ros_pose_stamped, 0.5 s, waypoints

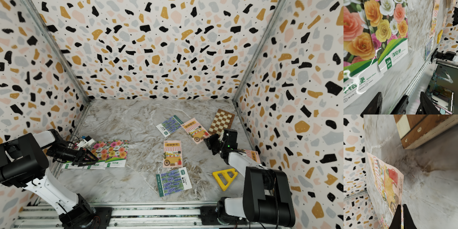R 353 -272 73, 68 38 -63, -53 -34 -78, 4. L 230 327 76, -5 -81 -59, -3 -58 81, 51. Camera -57 -59 797, 64 -2 -77, -1 -100 1
right_pose: {position: {x: 0.3531, y: -0.2720, z: 0.0729}, orientation: {x: -0.788, y: 0.439, z: -0.225, w: 0.369}}
right_gripper: {position: 0.0040}
left_pose: {position: {x: 0.2300, y: 0.3272, z: 0.0760}, orientation: {x: 0.890, y: -0.026, z: -0.015, w: 0.455}}
left_gripper: {position: 0.0514}

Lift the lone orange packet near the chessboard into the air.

right_pose: {position: {x: 0.3489, y: -0.2694, z: 0.0843}, orientation: {x: -0.794, y: 0.442, z: -0.205, w: 0.363}}
right_gripper: {position: 0.0000}
left_pose: {position: {x: 0.2307, y: 0.3274, z: 0.0756}, orientation: {x: 0.890, y: -0.024, z: -0.016, w: 0.454}}
left_gripper: {position: 0.0522}
